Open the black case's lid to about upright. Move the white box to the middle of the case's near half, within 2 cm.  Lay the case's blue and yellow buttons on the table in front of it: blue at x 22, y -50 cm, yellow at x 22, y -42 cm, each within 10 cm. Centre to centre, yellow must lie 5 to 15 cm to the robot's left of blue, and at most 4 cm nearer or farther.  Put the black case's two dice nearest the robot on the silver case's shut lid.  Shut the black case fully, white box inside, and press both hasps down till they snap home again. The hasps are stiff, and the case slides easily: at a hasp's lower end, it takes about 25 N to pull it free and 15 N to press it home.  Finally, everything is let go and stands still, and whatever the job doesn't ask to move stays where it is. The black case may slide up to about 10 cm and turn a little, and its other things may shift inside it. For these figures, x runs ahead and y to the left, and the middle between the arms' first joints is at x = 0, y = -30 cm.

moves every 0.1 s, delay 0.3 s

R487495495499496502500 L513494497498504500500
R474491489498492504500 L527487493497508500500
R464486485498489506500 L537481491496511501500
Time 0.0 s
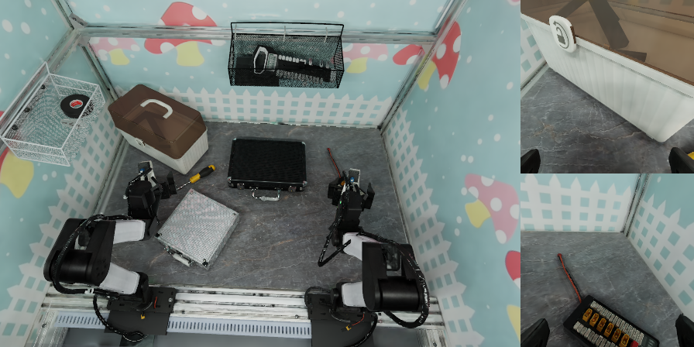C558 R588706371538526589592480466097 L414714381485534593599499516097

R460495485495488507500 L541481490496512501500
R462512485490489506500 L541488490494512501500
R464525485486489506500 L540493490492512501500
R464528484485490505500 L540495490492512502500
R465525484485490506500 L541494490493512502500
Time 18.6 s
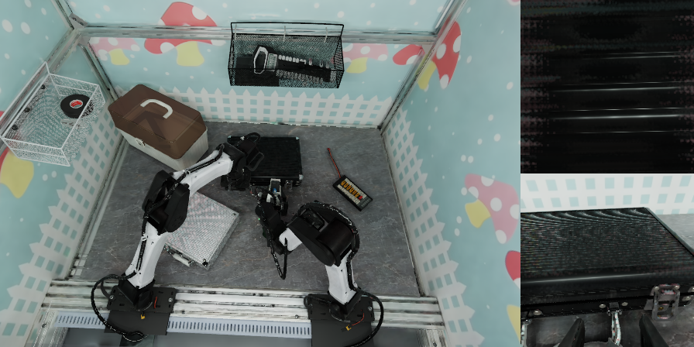C558 R521725374509526596600500491041 L486733377499600510600501496024

L503500500
L503500500
L503500500
L503501500
L503500500
L503500500
L502500500
L502500500
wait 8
R499499500500500500487 L501492500495501499490
R498497500500500500487 L501485498489501499490
R498494501500500500493 L501477497486502499490
R498491503 L499471496487502499490
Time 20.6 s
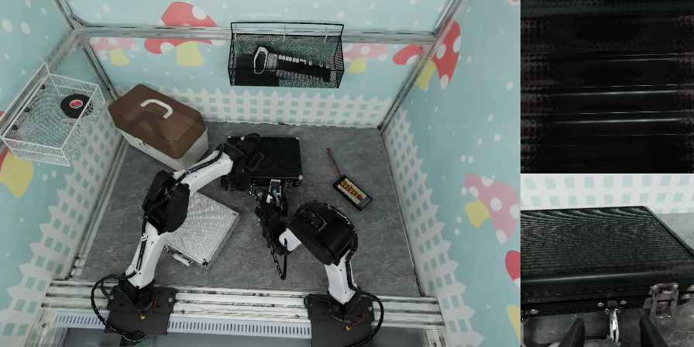C558 R521725374509526596600500491038 L486733377499600509600501496024

R498489507 L497470492491505499490
R497486511502500502500 L495473489495506500490
R496484514503500503500 L495479487496507500490
R496483514504500504500 L496481487496506500490
R497484512503500503500 L496481488497506499490
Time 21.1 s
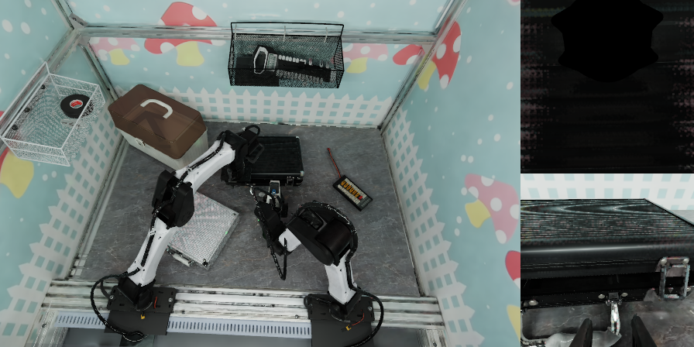C558 R521727373509529595600497491029 L486726376500600495600500496024

R499486511503501502500 L496480488498506500490
R499486511503501502500 L496480487499506500490
R499486511503501502500 L495480486499506500490
R500487511503501502500 L495479484498507500490
R500488510503500502500 L496478487499506500490
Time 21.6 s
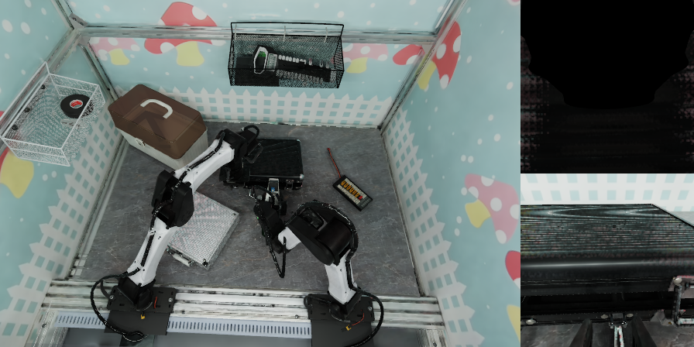C558 R520725375508528596600498492029 L485726374499600490600500494024

R499488509503500502500 L497478490500506500490
R499488509503500502500 L497479491501505500490
R499488509503501502500 L497479491501505500490
R499488508503501502500 L497479492501505500490
R499489507502501502500 L497479493501505500490
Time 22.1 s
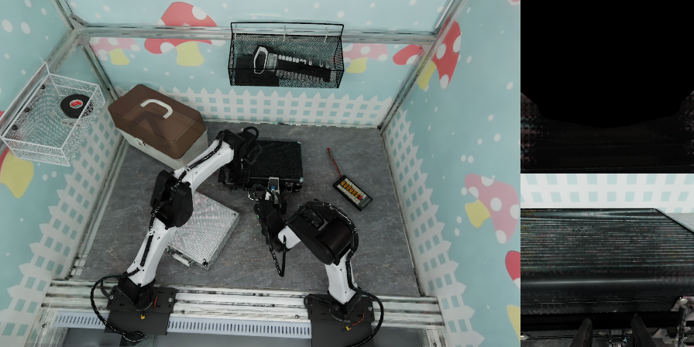C558 R520725376508528596600498492029 L485726372499599488600500492024

R500492504 L498481494501504500490
R500494503 L499486496502503500490
R500495501 L501493499
R499495500 L501498501
R499496500 L501503502
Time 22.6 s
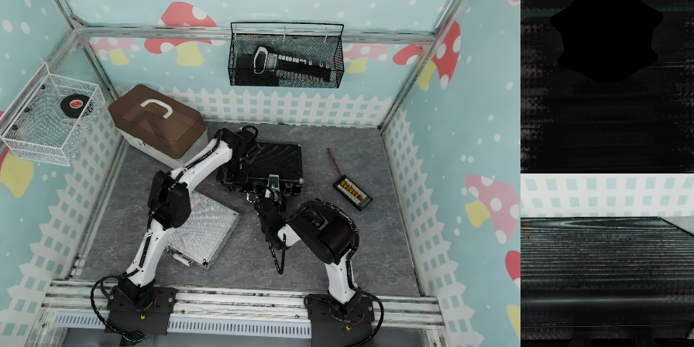C558 R520724378509527596600499491029 L484721370499599487599500489024

R499497500 L501504503
L500504502
L500503502
L500503502
L500502502
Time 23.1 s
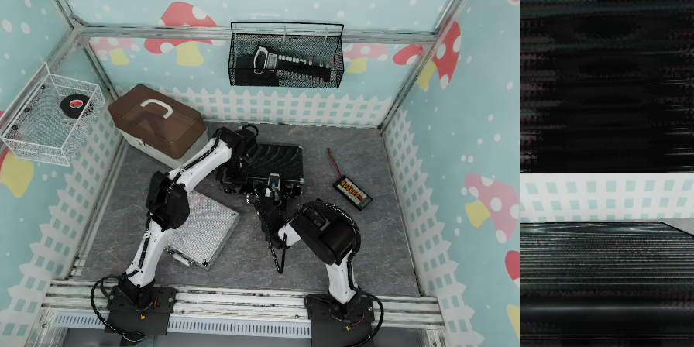C558 R520722378509526596600500491029 L484719369499599488599500488024

L500502502
L500502502
L500502502
L500502502500500500518
L500501502500500500518
L500501502500500500516
L492501501500499504500
L492501501500499505500
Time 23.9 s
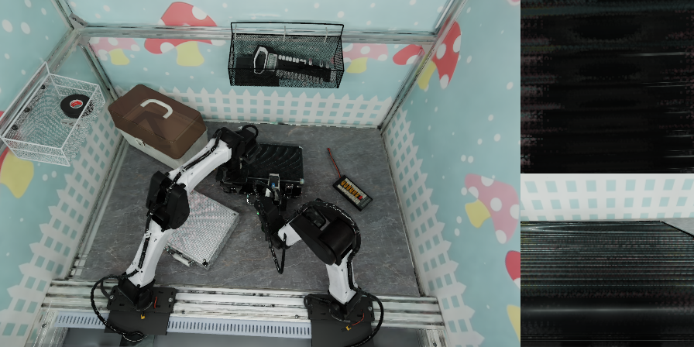C558 R520723378509527596600499491029 L486720369503599488599496487041

L492501501500499505500
L494488502507498502500
L497476502513498499500
L500464502519497496500
L503455504523496493500
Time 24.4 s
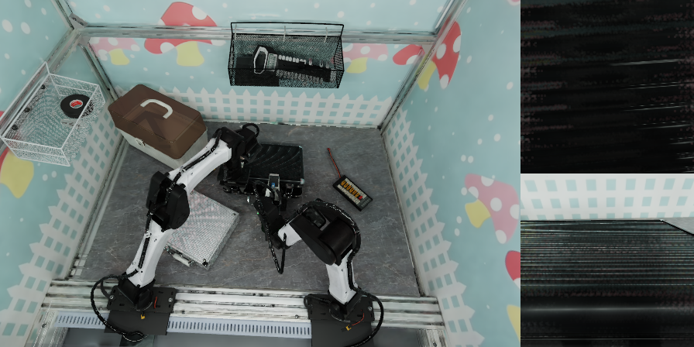C558 R520723378509527596600499491029 L486719370503599489599495486041

R501489506 L502465500523495494500
R502479511 L500481496522494497500
R502468517 L499494493521494499500
R503458523 L501498496522495500500
R502455526 L502496501524496499500
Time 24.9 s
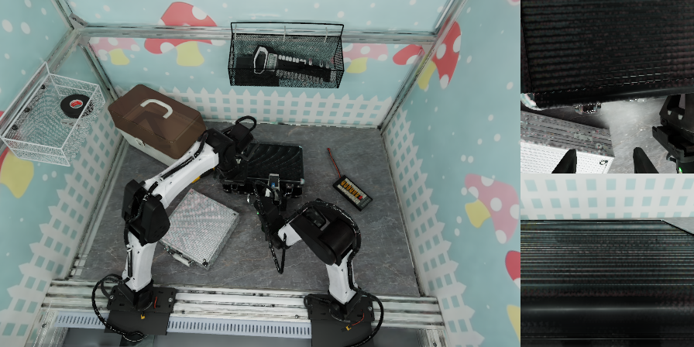C558 R520722378509528596600498492029 L487703366513598514598489485041

R501458526 L502493505525496498500
R501472519 L501493509520496498500
R501476520499499498500 L501493510519497497500
R502476523498499497500 L501493509520498497500
R502476523 L499497505518498499500
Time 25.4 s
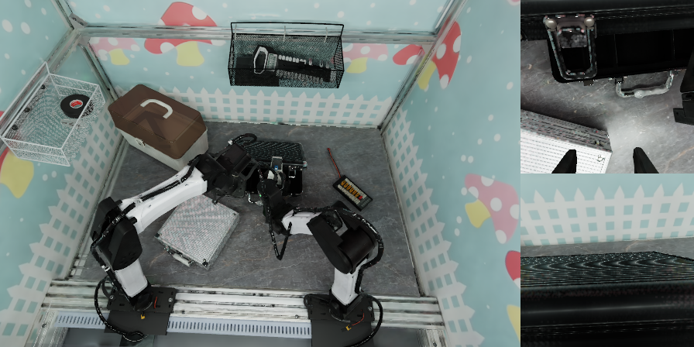C558 R521706387509525597599502490029 L487702360516593534598490482041

R502472528 L501493504519499498500
R502473530 L502491506521500498500
R502477528 L500493506518500498500
R502480532 L501495505519500499500
R501488535498499498500 L501497505519500500500
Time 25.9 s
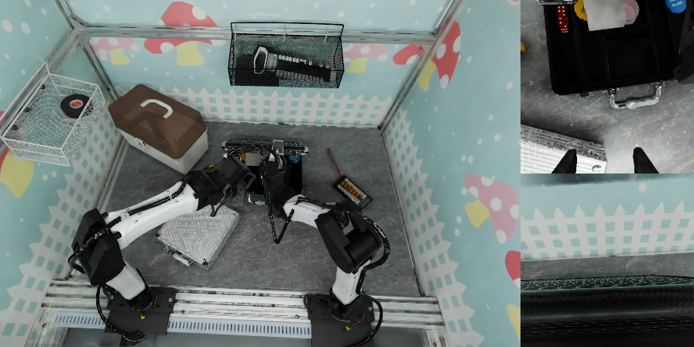C558 R522697396509525596599501490029 L489699359521583551597489479041

R499497532497498497500 L500501504517500501500
R499502535497498497500 L498506502516501503500
R500504538496498496500 L496511501516501504500
R499507532496498496500 L495510501514500504500
R499511531496498496500 L496511503510499503500
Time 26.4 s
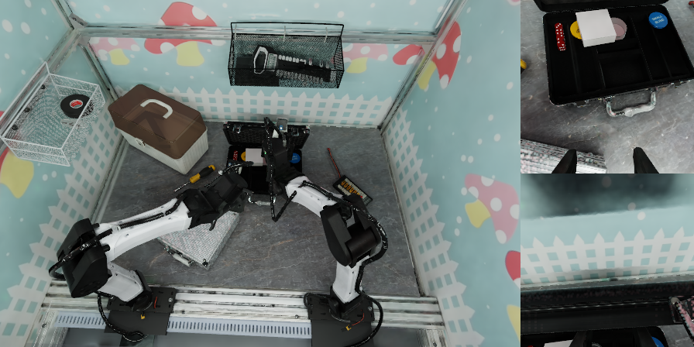C558 R524685409510522597599504489029 L490700357525571565596492472041

R499514528495498497500 L496508507508498501500
R498516527495498497500 L496508506506497501500
R499519524495498497500 L495510505504497501500
R498521520495498496500 L496509504504498501500
R497523518495498496500 L495510504503498502500
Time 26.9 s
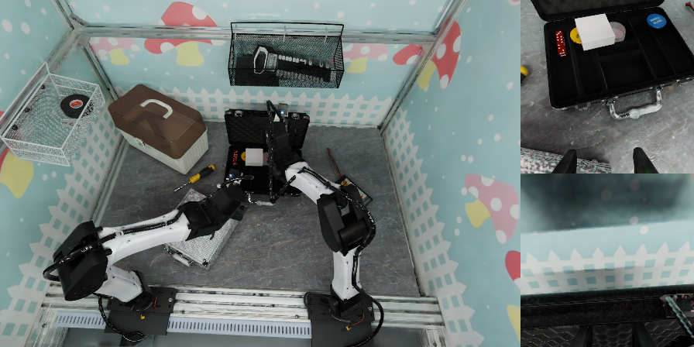C558 R525681421510522597599503489029 L489704355525566570595497469041

R498524515495498496500 L495510503502498502500
R498525513494498496500 L495509503502497502500
R499525513494499496500 L495509503502497502500
R499524513495499497500 L494510503501497502500
R499525513495499496500 L495511503501498502500
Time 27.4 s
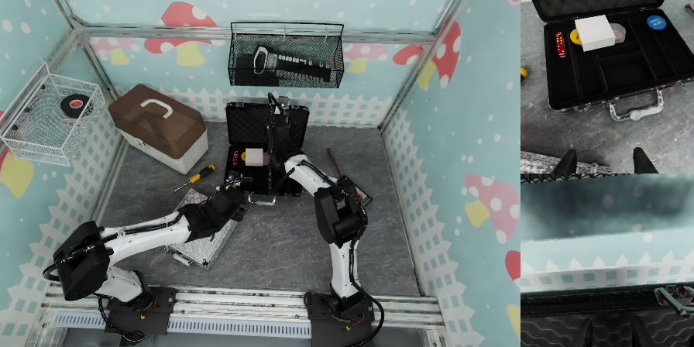C558 R525681427510521597599504489029 L489705355526565572595497469041

R500525513495499497500 L495511502501498503500
R500523510495499497500 L495511502501498503500
R500522507495499497500 L494511502501498503500
R499520505495499497500 L495510502501498503500
R499520505495499497500 L497507502
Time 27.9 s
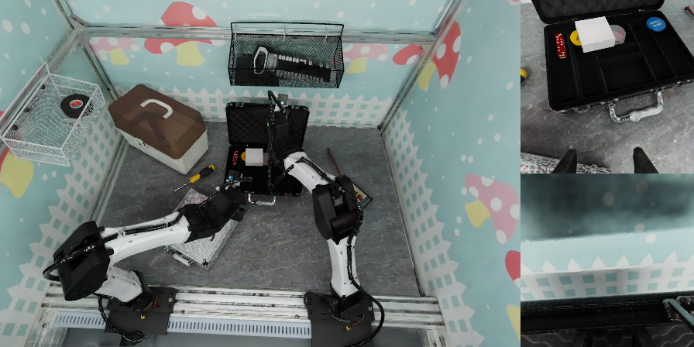C558 R525682431510521597599503489029 L489705356526564572595497469041

R499520505495499497500 L499503502
R499520505496499497500
R499519504496499497500
R500515502497499498500
R500508500
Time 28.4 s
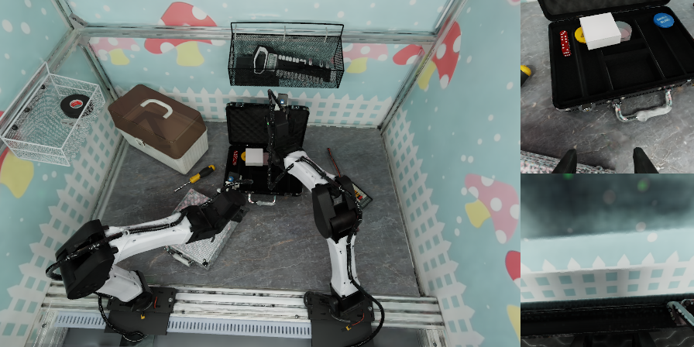C558 R525684432510523597599502490029 L488707356523564574596499471041

R500500500
hold
hold
R500500484500500500529 L500501499499500500540
R500500469499501501529 L500501499499500500540
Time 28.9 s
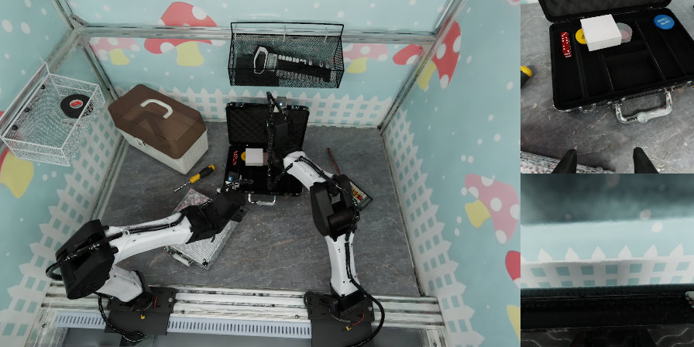C558 R525688432509525596600500491029 L488707356523564574596499471041

R500500456499501501514 L500501499499500500537
R500484463503502503500 L500501499499500500518
R498475468503506510500 L500501500499500500509
R502478472501512516500
R508490475496516520500
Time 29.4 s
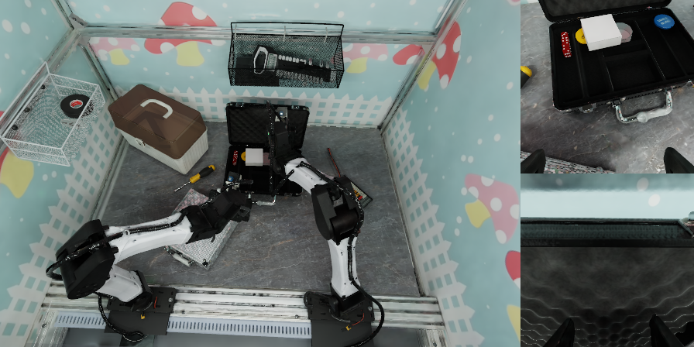C558 R527696424510533594600496491057 L488707356523564574596500471093

R511502476491518521500
R512507480489519521500
R512505483488519521500
R510500485490519522500
R510505485489519521500 L501498500
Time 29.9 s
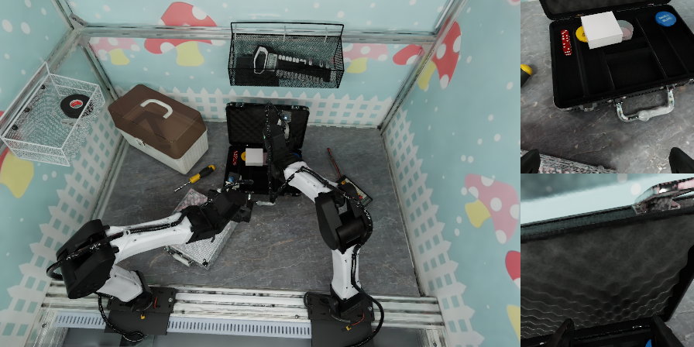C558 R527694417516538591597512478057 L488708356522564573596500471097

R512511485487519520500 L501498500
R513516485486520520500 L501498500
R511521486484519520500 L500498501
R512527485483519519500 L500498501
R512527485484517517500 L504501515500497499500
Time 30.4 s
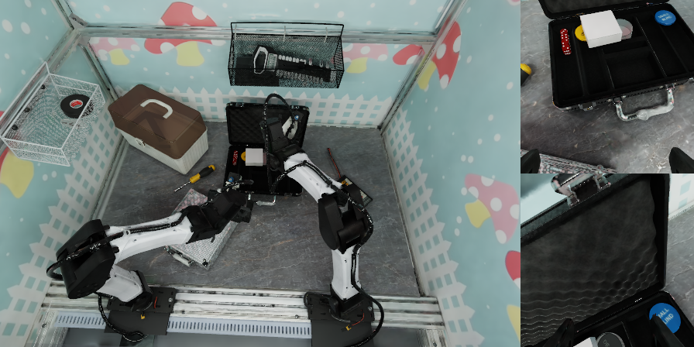C558 R529693413521553583584533458057 L488708356522565573596500471097

R511524485485515515500 L509504529499494499500
R509520486487513514500 L512506541499492499500
R506514489490510510500 L507504531499493499500
R506513489491510510500 L506503530499493499500
R505514489490510510500 L507503533499493499500
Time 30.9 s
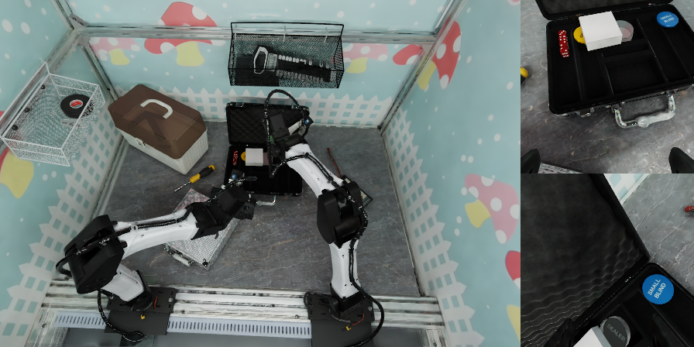C558 R532699411521570569564543436057 L491710363519566573597500474097

R506515489489511511500 L510506542498491499500
R506513491491509508500 L504507530498493500500
R506513490491509508500 L503508528498492500500
R506514489490510509500 L504508530497492500500
R506513490490511511500 L507509541497490500500
